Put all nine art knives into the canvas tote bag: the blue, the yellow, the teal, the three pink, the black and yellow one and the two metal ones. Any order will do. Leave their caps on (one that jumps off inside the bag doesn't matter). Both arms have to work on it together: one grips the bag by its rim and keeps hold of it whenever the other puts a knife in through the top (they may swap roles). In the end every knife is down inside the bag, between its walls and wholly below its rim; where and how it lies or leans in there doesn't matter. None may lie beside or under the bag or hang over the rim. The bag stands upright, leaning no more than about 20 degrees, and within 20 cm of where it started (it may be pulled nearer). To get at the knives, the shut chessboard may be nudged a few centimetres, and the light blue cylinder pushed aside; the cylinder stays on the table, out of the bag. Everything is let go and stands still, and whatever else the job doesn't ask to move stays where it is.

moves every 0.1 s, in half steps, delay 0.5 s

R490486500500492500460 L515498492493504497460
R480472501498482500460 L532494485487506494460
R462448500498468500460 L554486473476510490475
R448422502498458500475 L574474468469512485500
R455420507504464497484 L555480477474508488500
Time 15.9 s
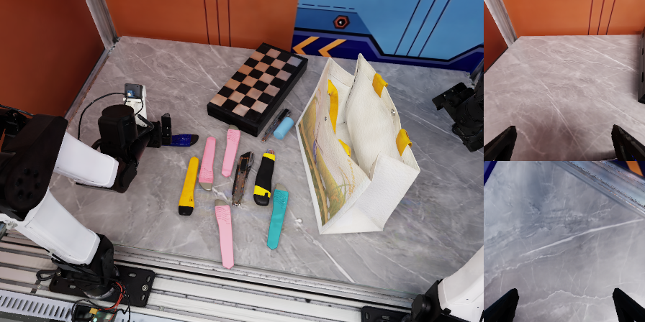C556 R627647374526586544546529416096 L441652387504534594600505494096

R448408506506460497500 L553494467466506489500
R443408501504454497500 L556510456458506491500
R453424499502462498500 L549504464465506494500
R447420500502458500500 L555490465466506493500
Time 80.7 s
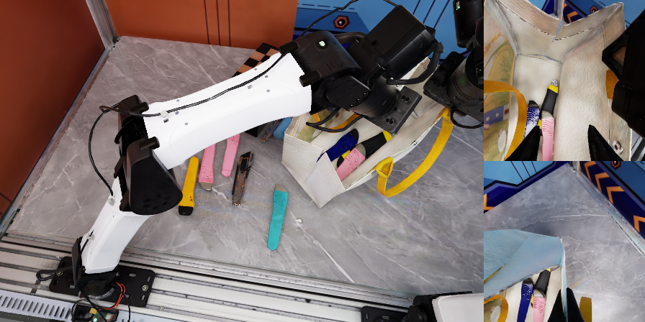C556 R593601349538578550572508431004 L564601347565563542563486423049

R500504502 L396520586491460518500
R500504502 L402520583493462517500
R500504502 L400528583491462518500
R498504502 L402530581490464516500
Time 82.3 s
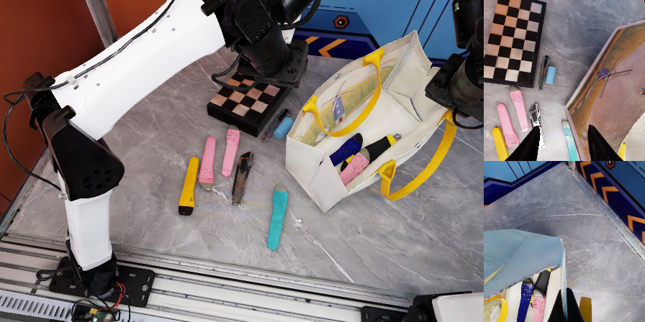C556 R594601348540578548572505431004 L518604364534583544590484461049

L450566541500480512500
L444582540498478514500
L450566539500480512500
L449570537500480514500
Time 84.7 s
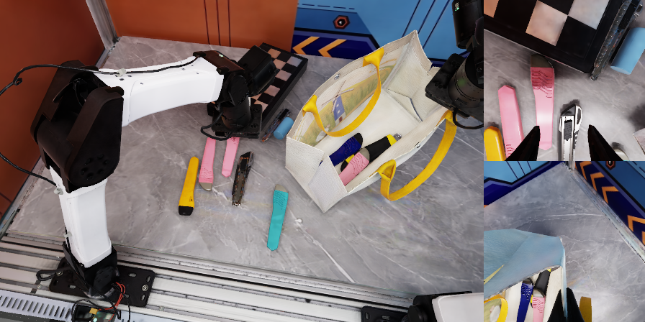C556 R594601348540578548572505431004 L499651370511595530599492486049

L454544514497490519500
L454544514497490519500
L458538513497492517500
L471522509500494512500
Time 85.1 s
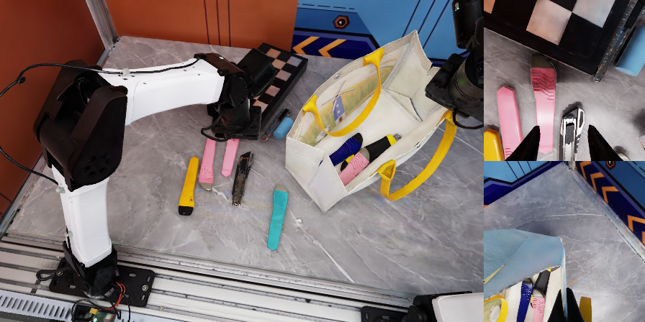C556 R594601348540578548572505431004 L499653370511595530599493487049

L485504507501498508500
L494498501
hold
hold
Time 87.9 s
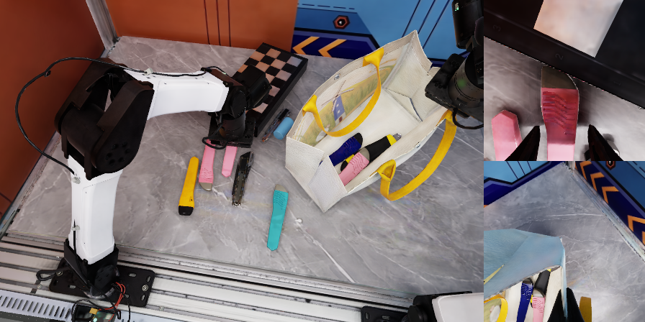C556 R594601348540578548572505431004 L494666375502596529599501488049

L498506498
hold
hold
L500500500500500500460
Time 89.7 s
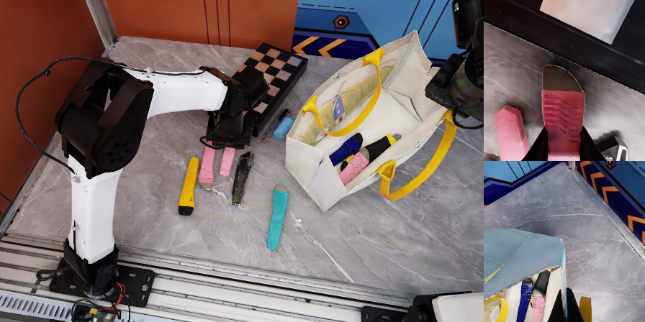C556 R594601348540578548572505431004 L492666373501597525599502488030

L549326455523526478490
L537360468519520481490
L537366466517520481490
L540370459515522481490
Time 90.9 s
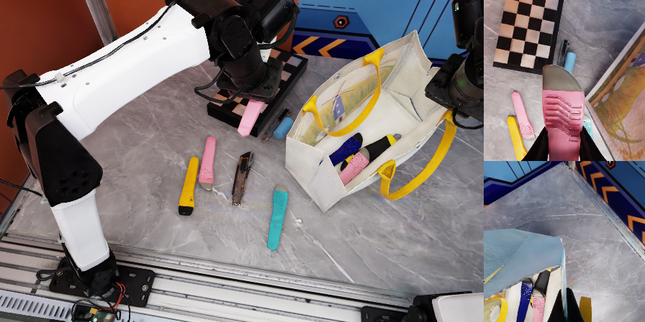C556 R594601348540578548572505431004 L509610364528586542592489462030

L595444464517524477490
L587448474517520477490
L592450481518518475490
L599452484520518472490
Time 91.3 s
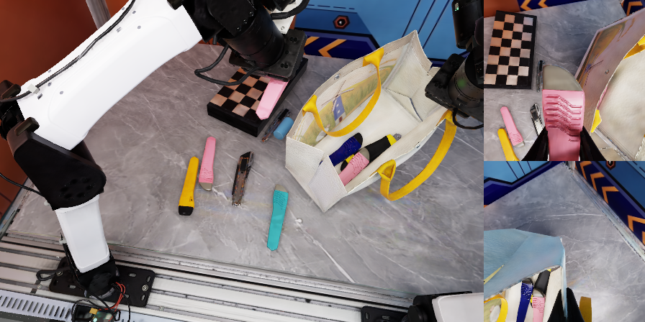C556 R594601348540578548572505431004 L519590357544577546584482448030

L597456486520516472490
L598474492518514475490
L597482498519512477490
L590486504519510479490
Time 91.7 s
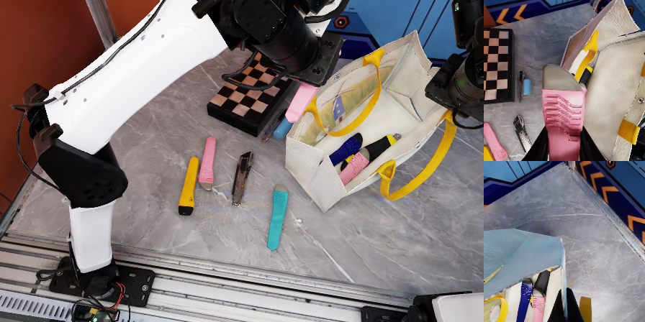C556 R594601348540578548572505431004 L532587351553572544577481438030

L584502505517510483490
L578514504516510487490
L569518503514510488490
L563532502513510492490
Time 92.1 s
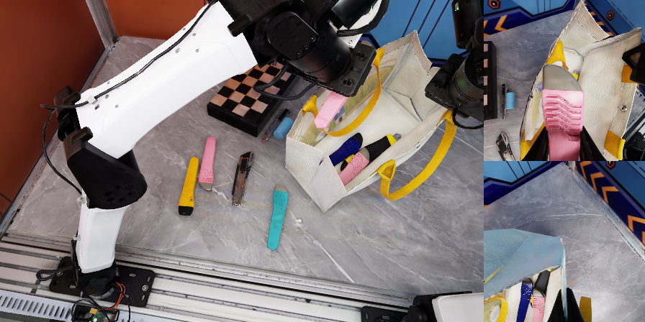C556 R594601348540578548572505431004 L543589349559568543571481432030

L557540501511510494490
L553536500511510494490
L555538501511510494490
L557540503511510492490
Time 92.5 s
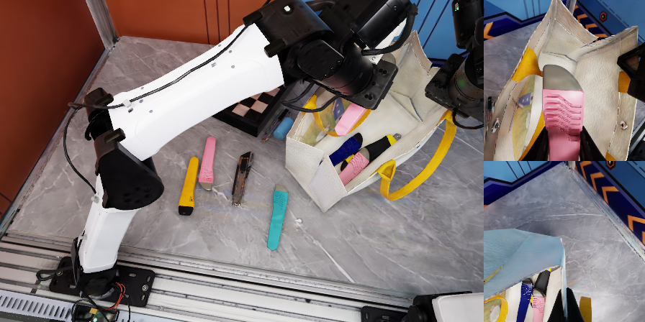C556 R594601348540578548572505431004 L554595350563565543567482428030

L556534505513508492490
L558538507513508492490
L560540508513508490490
L556530509513508490490
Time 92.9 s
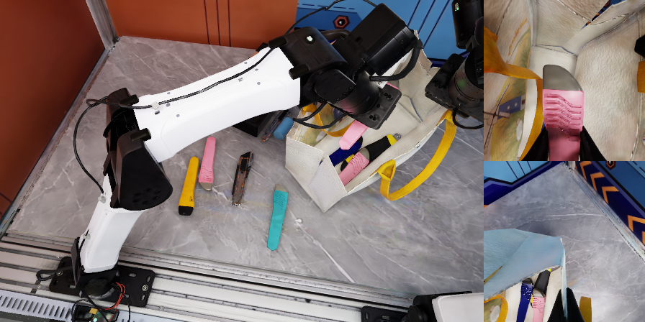C556 R594601348540578548572505431004 L560607351561568541565486425030

L554530509513508490490
L554522509513508490490
L550516508512506488490
L546510507512506488490
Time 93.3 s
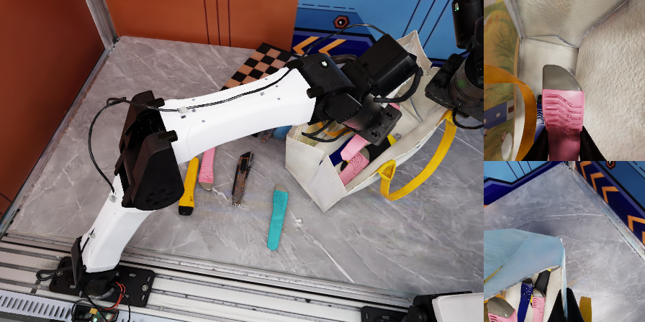C556 R594601348540578548572505431004 L565620352560569540563491423030

L539496504510504488490
L537488502510504488490
L535488500510504488490
L536484500510504488490
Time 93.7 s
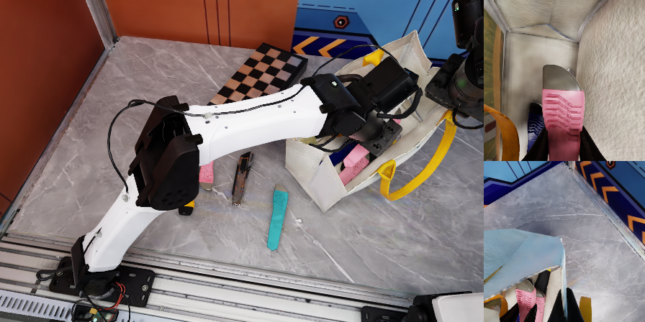C556 R594601348540578548572505431004 L570630354560570540560494421030

L536480500510504486490
L536482500508504487490
L535480500508502487490
L535476500508502487490
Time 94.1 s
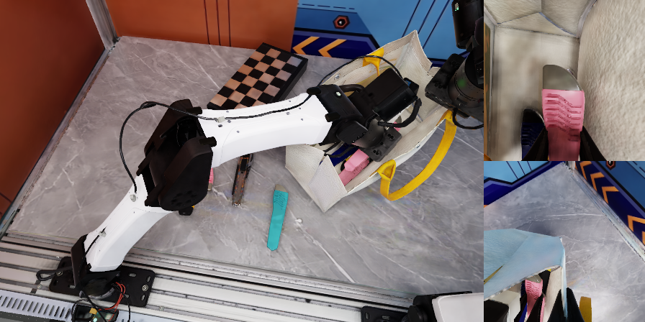C556 R594601348540578548572505431004 L572635355560570540559495420030

L533470501508502487490
L532464499508502487490
L530464499508502487490
L528466499508502487490
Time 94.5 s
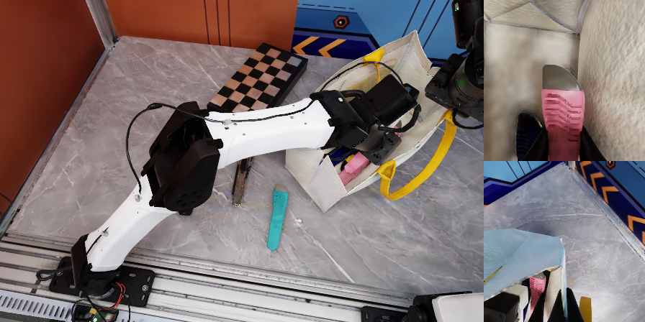C556 R594601348540578548572505431004 L574639355559570540559497419030

L526466498508502487490
L526466498508502487490
L524468498506502487490
L518474499504502489490
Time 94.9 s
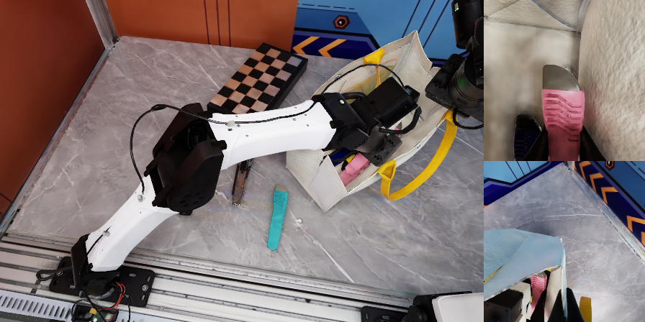C556 R594601348541578548572505431004 L574640356559570540558497419030

L512482498503502493490
L508490497
L503494495
L501500496
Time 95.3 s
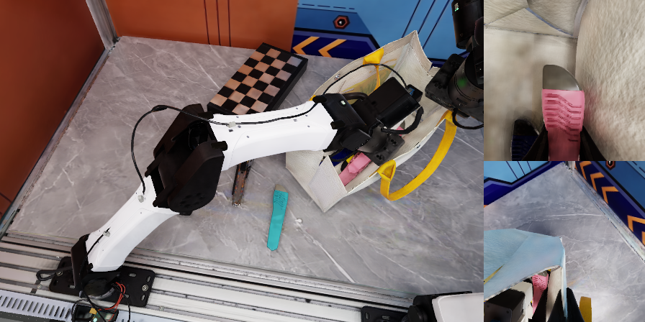C556 R594601348540578548572505431004 L576639356561568541558497419030

L497506496
L497506496
L497506496
L497506496
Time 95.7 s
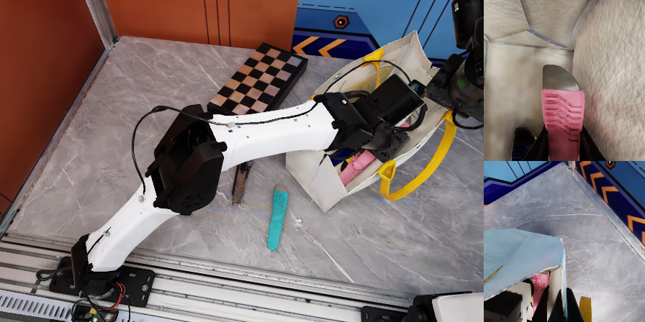C556 R594601348540578548572505431004 L578636356564564543558497418030

L498506498
L498506498
L498506498
L498506498
L498506498498500502524
L498506498498500502524
L498506498498500500522
R497496507 L501504494
R497496507 L501504492
R497496507 L501504492
R497496507 L494488491
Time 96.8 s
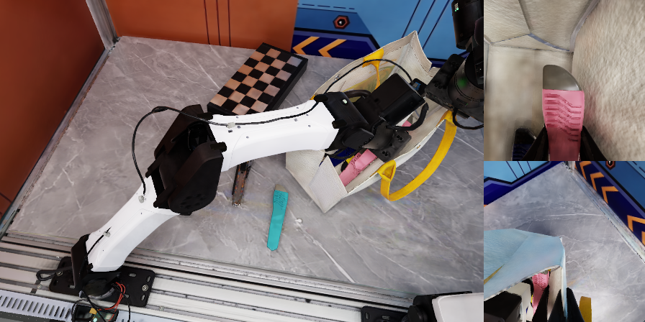C556 R594601347541578547572504430004 L578635356563564543558497419041

R497496507 L486468488494502499500
R497496507 L471436482490502500500
R497496507 L456404477488500500500
R499496506 L443370473488500498500
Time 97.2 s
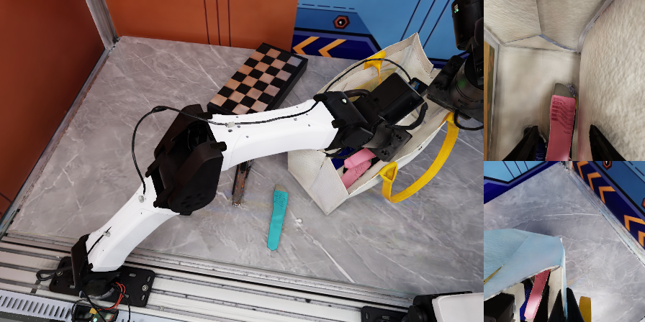C556 R594601347542578546571503430004 L578635357563564544559498419052

R501496506 L439342473491496493500
R503496504 L451360484494494491500
R506498497 L442368481497492494500
R507502491 L433382474496492501500
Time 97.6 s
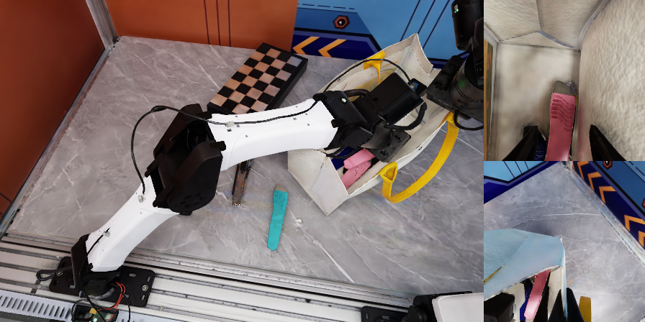C556 R594601347541578547572504430004 L576635356562566542558497419052

R506504489 L420392454493492507500
R506504489 L413386439495490507500
R506504489 L406394434497490507500
R506504489 L403406439497490507500
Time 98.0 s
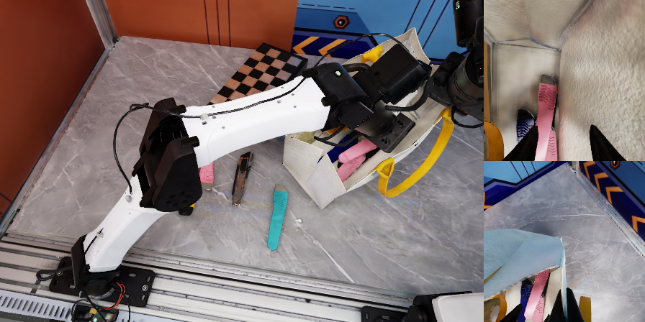C556 R593600349539578550573508432004 L571621350564568536556490418053

R505502493 L408424456499488506500
R503502495 L402448471500486510500
L399464476500484514500
L402470482500484514500
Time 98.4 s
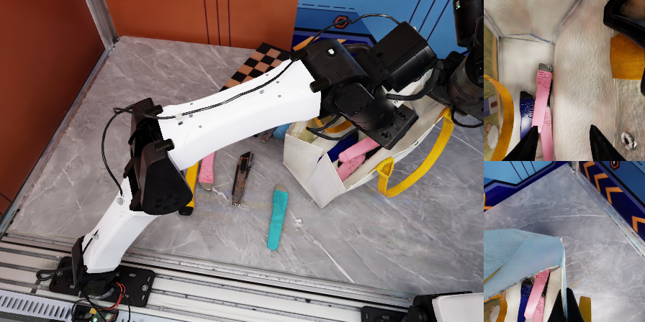C556 R593600349539578550572508431004 L565610342561572532556488418053

L396466483502484512500
L390466485502484510500
L391470491502482510500
L392480497502480510500
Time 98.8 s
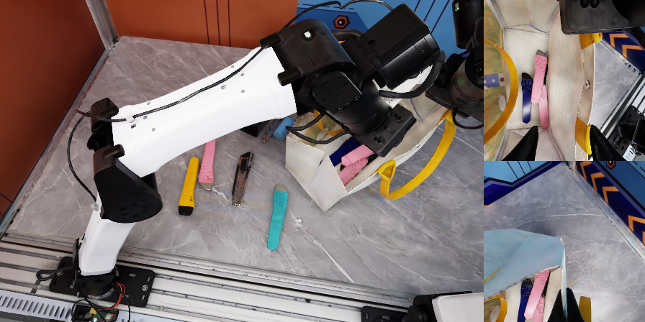C556 R594601348540578548572505431004 L555601330560575528555486418053

L393494501502480510500
L397506503500480512500
L402516510502478512500
L408522517502476510500
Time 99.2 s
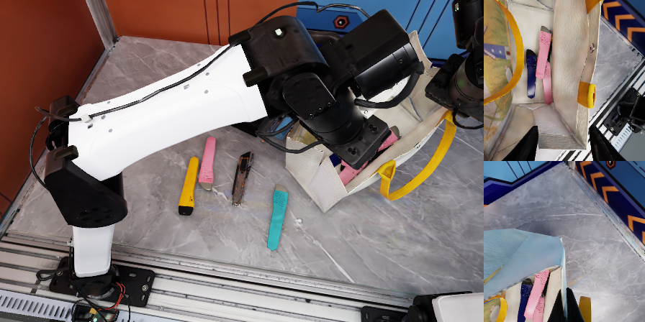C556 R594601348540578548572505431004 L542600324554580526558487419053

L409532523502476510500
L420534529503474506500
L426536540503472504500
L430540544503470504500
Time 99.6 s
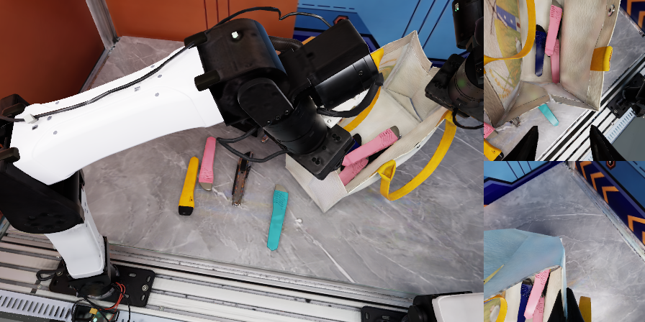C556 R594601348540578548572505431004 L531602321549584525561487422053

L452518540504476499500
L456522540504476499500
L456528544504474499500
L445546545501470504500
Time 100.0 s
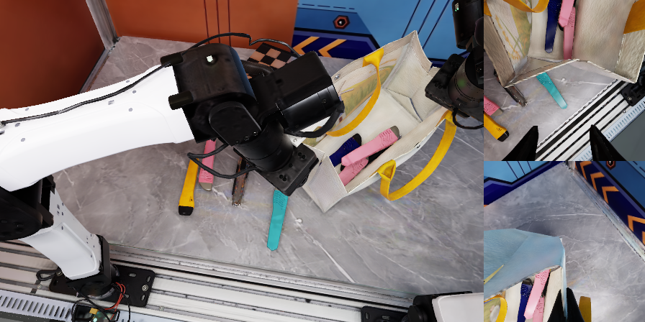C556 R594601348540578548572505431004 L517612319539589523567490427053

L458528539502476502500
L465528544502474502500
L470532550502472502500
L463548559499468506500
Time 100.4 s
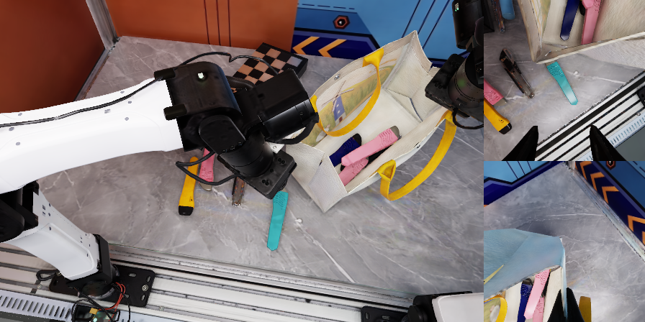C556 R594601348540578548572505431004 L510620322533591524574490433053

L467534548501474506500
L476540553499472508500
L479550556498472511500
L474566567494466513500
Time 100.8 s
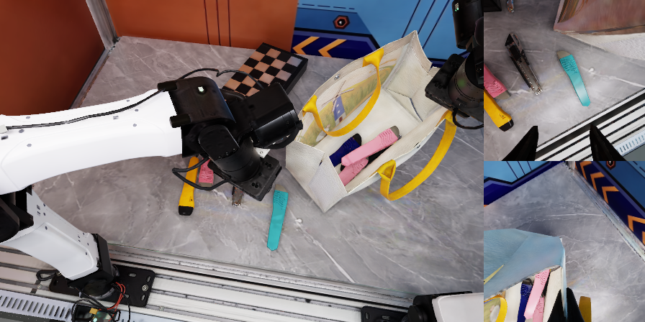C556 R594601348540578548572505431004 L506628324528593523579491440053

L472550553496472513500
L476546553496474511500
L482540552496474511500
L481544558496472513500
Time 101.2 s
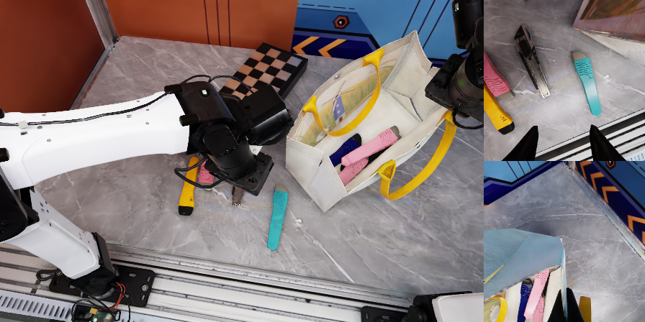C556 R594601348540578548572505431004 L502635330523595523586491449053

L480538554496474513500
L487514545501480508500
L491502544505482503500
L491500542505484505500
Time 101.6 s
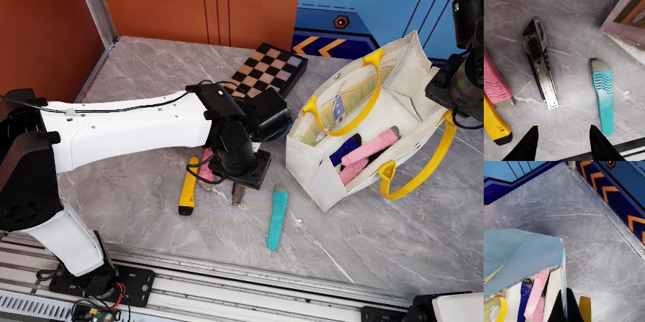C556 R594601348540578548572505431004 L501646337515597519592493461053

L486504541503484508500
L484504539501484508500
L483502535501486508500
L483500533503486508500
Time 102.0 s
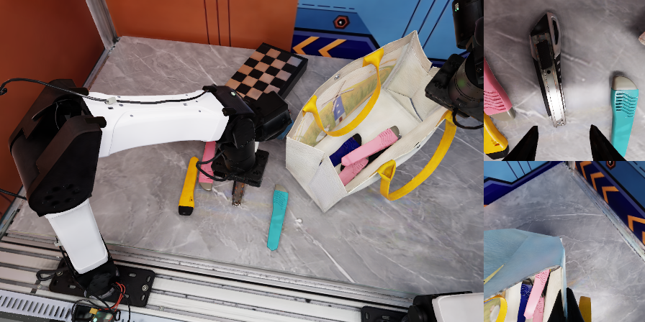C556 R594601348540578548572505431004 L500655341508599515595496469053

L483500533503486508500
L483500531503488508500
L482496529503488508500
L482492525505490507500
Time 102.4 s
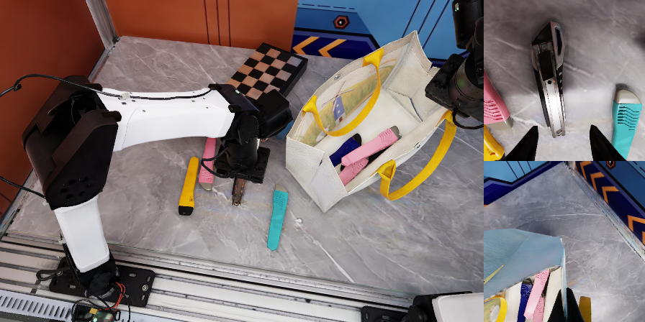C556 R594601348540578548572505431004 L501657344507599514596497473053

L481488523505492507500
L481488521505492507500
L481488521505492507500
L481488521505492507500
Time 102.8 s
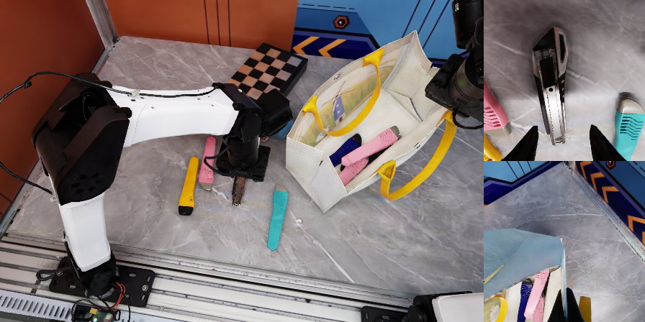C556 R594601348540578548572505431004 L501659346506599513597497476053

L481490519505492507500
L482496511503496508500
L485500505501498506500
L492500499
hold
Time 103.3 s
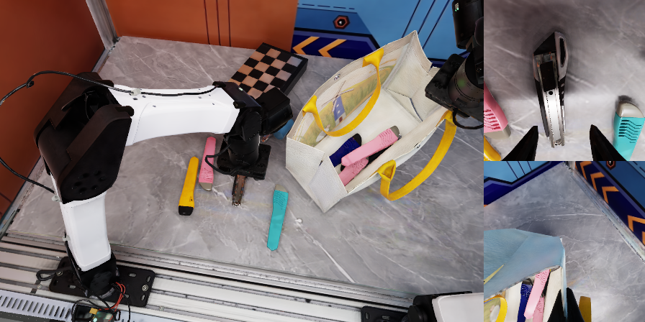C556 R594601348540578548572505431004 L501659347506599513597497477053

hold
hold
hold
hold
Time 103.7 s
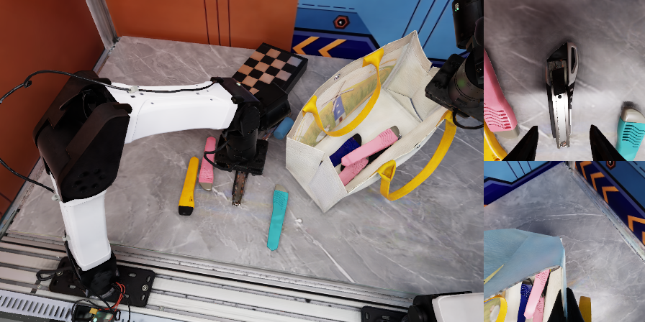C556 R594601348540578548572505431004 L500658349504599515598500480053

L501516504
L499530506
L497540507
L494536503
L496534501
L500528500
L498530500
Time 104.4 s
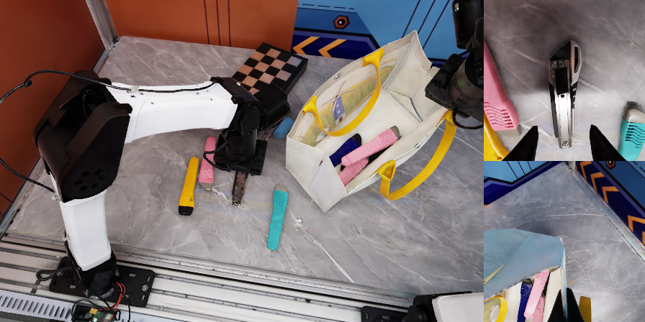C556 R594601348540578548572505431004 L499658349503599515598500480053

L496532499
L496532499
L496530499
L496526499
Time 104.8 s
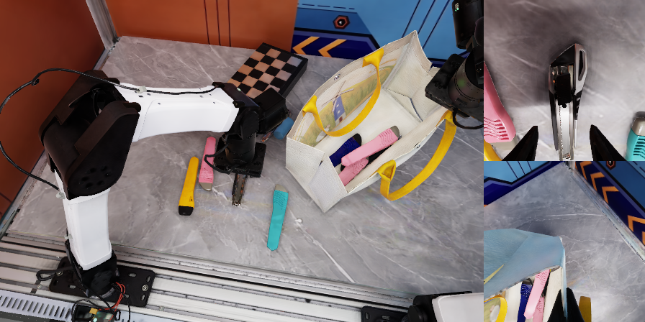C556 R594601348540578548572505431004 L499662350502599515598501481053

L496520499
L495516497
L495514497
L493512495
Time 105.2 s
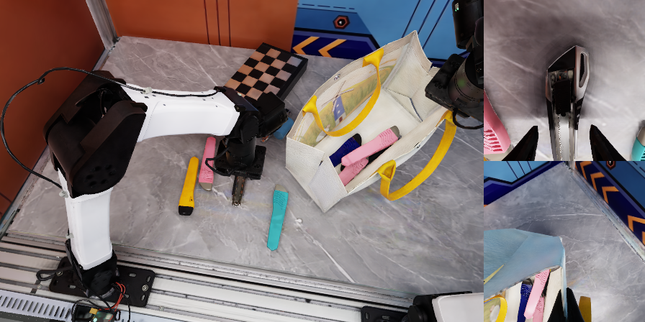C556 R594601348540578548572505431004 L499665350503599515598500481053

L493514493
L493512493
L495510495
L498504498
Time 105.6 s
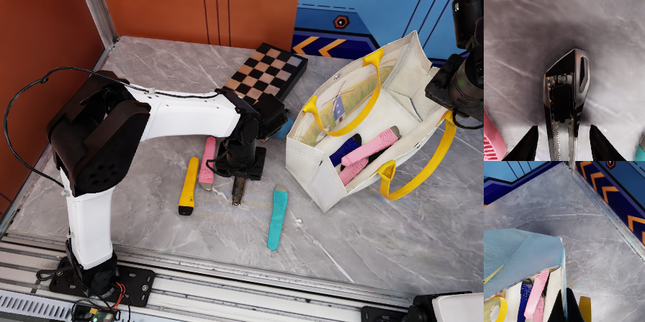C556 R594601348540578548572505431004 L499667351503599515598500481053

hold
hold
L500502498500500500460
L500500498500500500460
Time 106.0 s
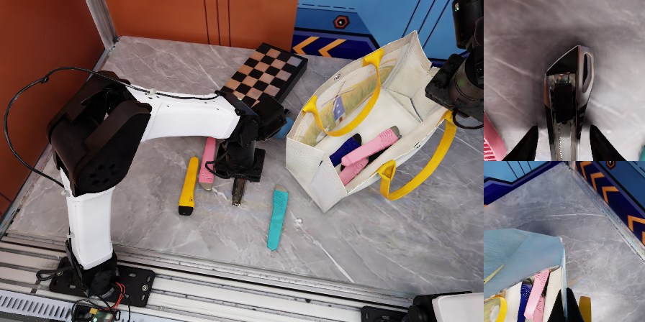C556 R594601348540578548572505431004 L499668350502599515598500480053

L502500498500500500465
L500500498500500500471
L500500498500500500471
L500500498500500500471
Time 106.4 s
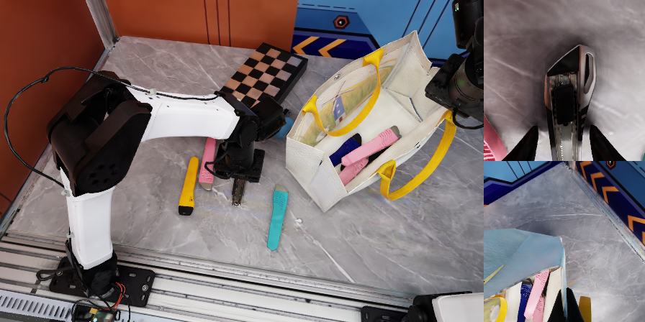C556 R594601348540578548572505431004 L498668350503599515598500480044

L500474498
L500448498
L502400500505502495490
L507356505508504489490
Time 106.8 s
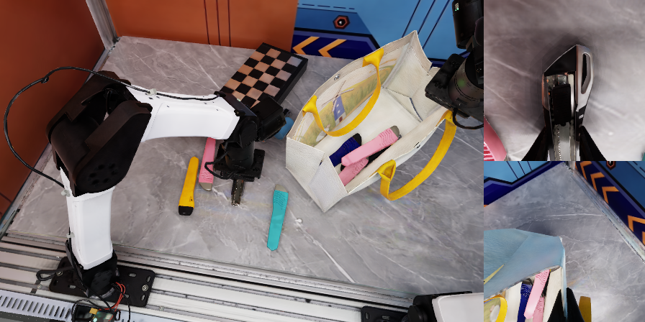C556 R594601348540578548572505431004 L498668350503599515598500480030

L511320508517506479490
L511354506515506481490
L504360501513508482490
L502364498514510484490
L506342497517512479490
L518318499525516470490
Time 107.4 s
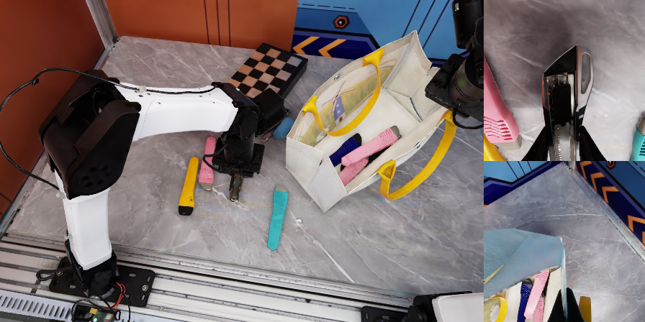C556 R594601348540578548572505431004 L498659350503599515598500479030

L516356497520514474490
L519362491520516476490
L528368485519520479490
L544348483522524474490
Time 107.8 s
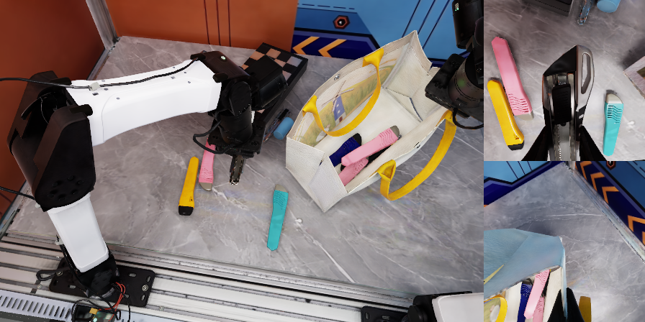C556 R594601348540578548572505431004 L499641351510597520597495476030

L562338480525528470490
L569348477525530470490
L581376477524530474490
L591396477524532476490
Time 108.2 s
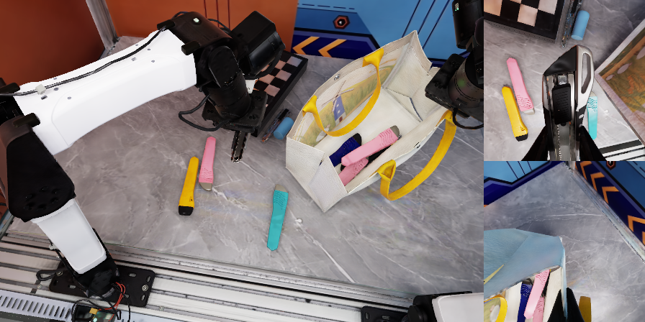C556 R594601348540578548572505431004 L501621352521593529595488470030

L595418476523530478490
L594428479522528476490
L585434484520522476490
L591440489522520474490
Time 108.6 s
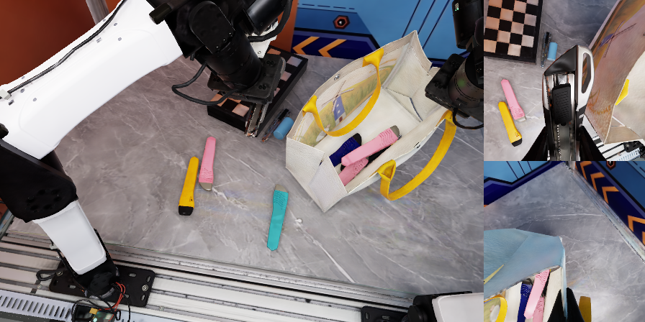C556 R594601348540578548572505431004 L508600350536586536589480458030

L602440493523520470490
L602444493523520470490
L603456499524518472490
L604466505522516474490
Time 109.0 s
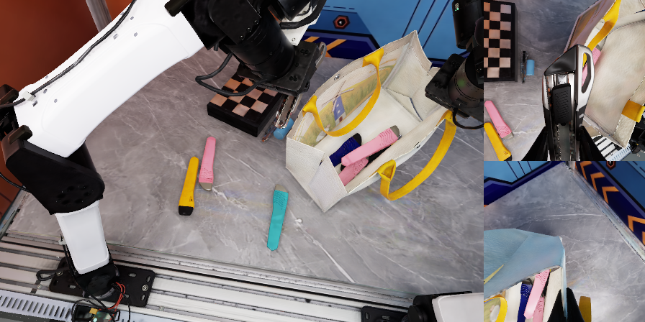C556 R594601348540578548572505431004 L523590347548579537579478443030

L598470506522514474490
L595482509520514476490
L590490508519512481490
L584496509517512483490
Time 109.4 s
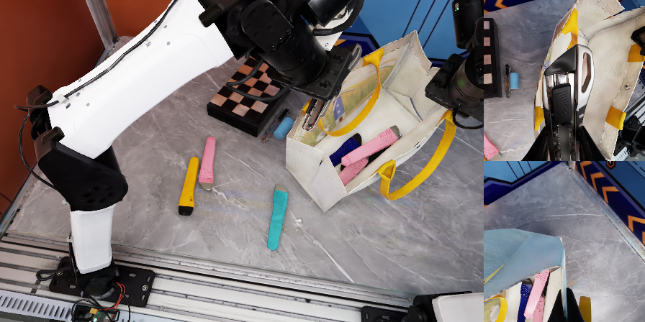C556 R594601348540578548572505431004 L535590345556575536572478434030

L578516508515512490490
L572520505515514492490
L563512504515514490490
L562516508515514490490
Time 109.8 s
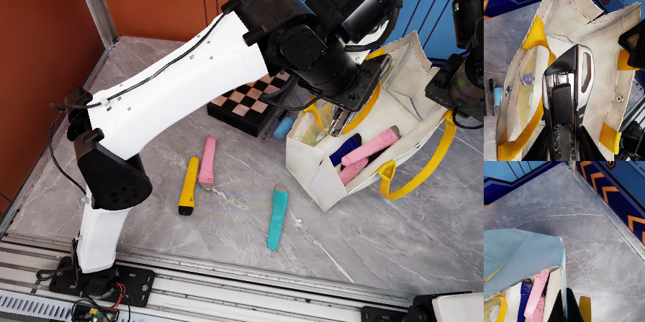C556 R594601348540578548572505431004 L547595345560572535567479429030

L563530512515514490490
L561532512513512490490
L561538516513514490490
L566534518514514488490
